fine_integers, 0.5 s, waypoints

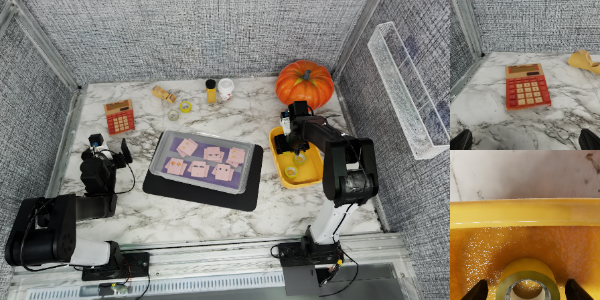R 376 -292 22, 24 3 -97, 12 -99 0, 65. L 377 337 118, 97 13 -21, 13 -99 -4, 93. Camera -87 -25 889, 47 -3 -88, -6 -100 0
37619,-29242,2162,-30939,-1866,-3820,6492,37728,33701,11831,-23531,-1120,-19028,9320

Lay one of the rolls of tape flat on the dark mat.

37760,-29242,3806,-30929,-1838,-3936,4096,37729,33702,11835,-23529,-1119,-19029,9320
